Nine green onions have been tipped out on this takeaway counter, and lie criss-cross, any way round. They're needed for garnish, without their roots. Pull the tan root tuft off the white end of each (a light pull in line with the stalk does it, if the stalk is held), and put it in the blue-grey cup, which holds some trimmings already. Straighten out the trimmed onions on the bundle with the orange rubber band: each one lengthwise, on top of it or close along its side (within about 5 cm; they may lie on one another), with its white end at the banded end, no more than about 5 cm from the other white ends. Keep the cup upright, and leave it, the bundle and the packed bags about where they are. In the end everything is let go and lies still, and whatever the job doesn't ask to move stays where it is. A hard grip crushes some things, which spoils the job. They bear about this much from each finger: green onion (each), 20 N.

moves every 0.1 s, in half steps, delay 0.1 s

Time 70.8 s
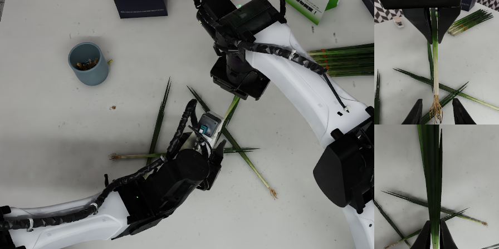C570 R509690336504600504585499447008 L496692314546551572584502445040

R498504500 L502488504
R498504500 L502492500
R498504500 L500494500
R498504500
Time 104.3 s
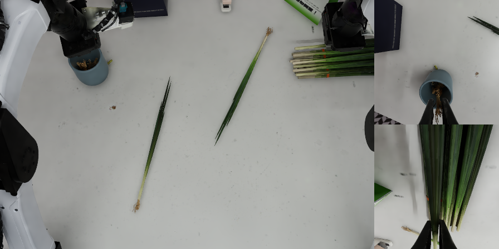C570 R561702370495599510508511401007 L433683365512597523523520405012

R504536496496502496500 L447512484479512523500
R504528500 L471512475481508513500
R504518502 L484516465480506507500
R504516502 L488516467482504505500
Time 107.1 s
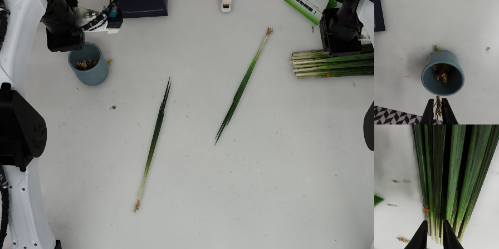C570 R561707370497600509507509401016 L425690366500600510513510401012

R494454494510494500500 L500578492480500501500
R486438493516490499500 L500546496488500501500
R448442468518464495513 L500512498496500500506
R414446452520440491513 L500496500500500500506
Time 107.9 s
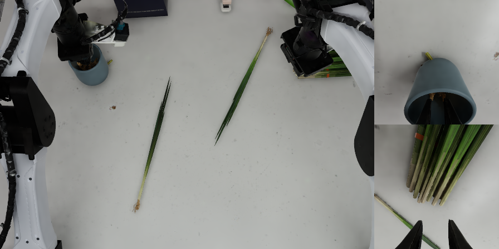C570 R537705357497599510551511415029 L424703366499600499513499401017

R387490521520398489500 L500458496510500500500
R416496544518418491500 L500428496516500499500
R462504540512448493500 L502400498524500499500
R491506522506470494500 L502374500530500499500
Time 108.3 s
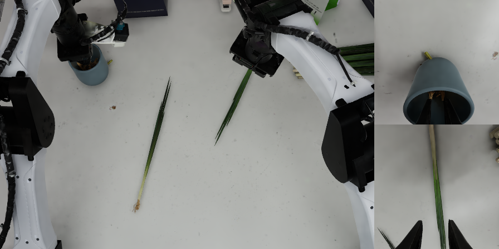C570 R516704360492598518586516451029 L424701365499600501513501401017

R506500504500482494500 L502392498526500499500
R506494504502490498500 L502422496518500499500
R506494506502494498500 L502456496510500500500
R506498502 L502472494
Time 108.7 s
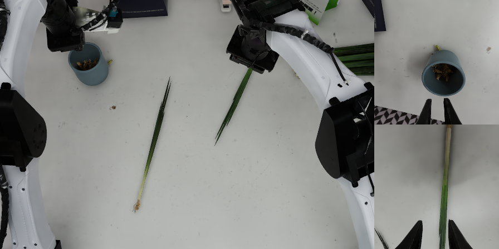C570 R515705361493598518590514459029 L424688366500599512513512402017

R506498502 L502474494
R508498504 L502474496
R504498502 L502474494
R504498502 L502474496
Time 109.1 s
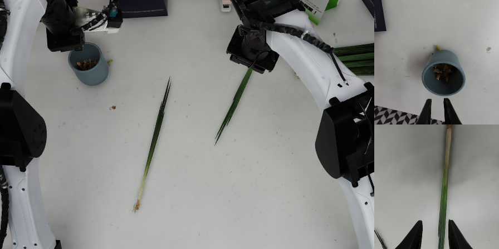C570 R515705361493598518591514460029 L424688366500599512513512402017

R504498502 L502474494
R504498502 L502478496
L502488496
hold
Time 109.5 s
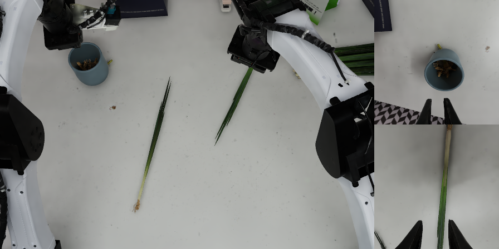C570 R515705362493598518591514461029 L424684366500599515513515402017

L500508498
L500508498
L500506498
L500506500
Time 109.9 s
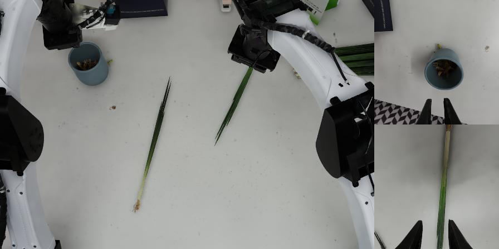C570 R516705362493598518591513461029 L424684366500599515513515402017

L498506500
L500504500
L500504500
L500504500
L498504500
L500504502
L500504502
L500504500
L500504502
L500504502
L500504502
R500506500
R500512500498502500500
R502538494494506500500
R506560490490508498500
R505570488488508497500
R504566490488508497500
R502558496492506498500
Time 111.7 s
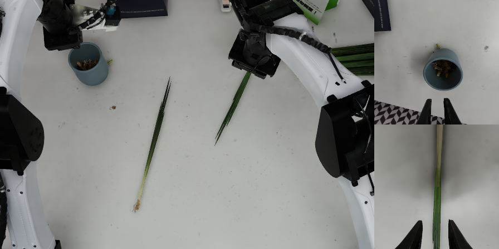C570 R516710360495599514590511459029 L424685366500599514513514402017

R502550496492506498500
R502542498494504498500
R500538500494504498500
R500532502496504500480
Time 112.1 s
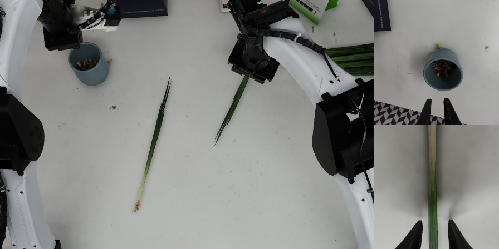C570 R517715359496599511590508457029 L424685366500599514513514402017

R500526502498504500480
R498518504498504502490
R500516502
R500490502502502502500
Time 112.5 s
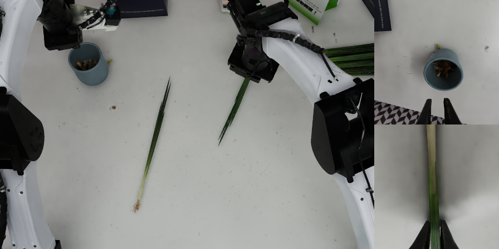C570 R517716359496599511590508457010 L424685366500599514513514402017

R498462502506502504500
R498434502512498507500
R496406502518492509500
R498402492520466507500 L512498497502500494500
R495414484522440507500 L524496495503500486500
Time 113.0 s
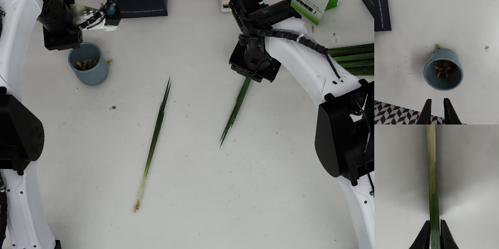C570 R517711358495599513591510459010 L424685366500599514513514402018

R498440462518408501500 L561490471506500468540
R501458446518384499500 L594480447510500449540
R501460440520366499500 L628452420519498431521
R499452438524356503500 L654426415528496421500
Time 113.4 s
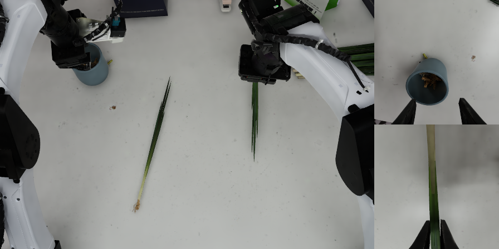C570 R520704350490598514599510499010 L430690358511599509515507401057

R495446440526352509500 L668420410532494412500
R495446436527348513500 L670424414532494408500
R495450430525348517500 L668430414530492408500
R496456424521346519500 L666428416532490406500
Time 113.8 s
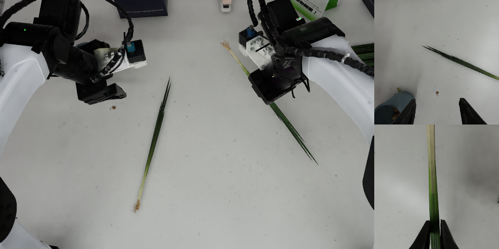C570 R522698339479597511577509563010 L452684338544588518521509403057

R500458416517346521500 L662422416534488406500
R502460410513348523500 L656414416534486406500
R500464416511364523500 L635420428526486417500
R498466426509378524500 L615426436518486425500
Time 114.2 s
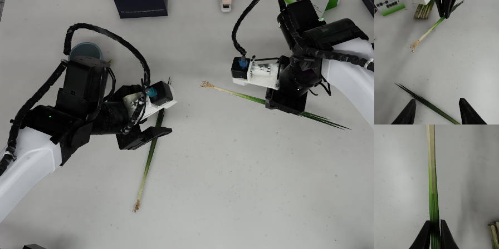C570 R525694330469595500517506598010 L475682319571565527528509404057

R493470446507412520500 L587442468509488445500
R490472464507440518500 L566460491502490462500
R487474479505466516500 L559472517499496478483
R487476485503480514500 L561496527496500490483
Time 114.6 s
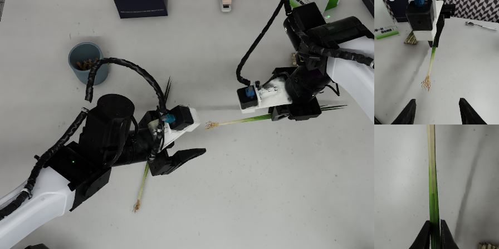C570 R526692324467594489476503597010 L489680310583548529531502405053

R487476489499490512500 L553496523498502494490
R489476488498494510500 L541480518506502492500
R489476488496496510500 L521468513510500490500
R489478488496498510500 L513466511510500490500
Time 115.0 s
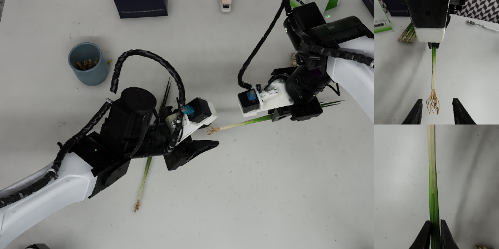C570 R525692324466593488470501595010 L495684312582551525530497405040

R490480490498498508500 L510468510510500490500
R494484492498500506500 L510470508510500490500
R496488496 L508472508508500490500
R498494500 L508472508508500490500
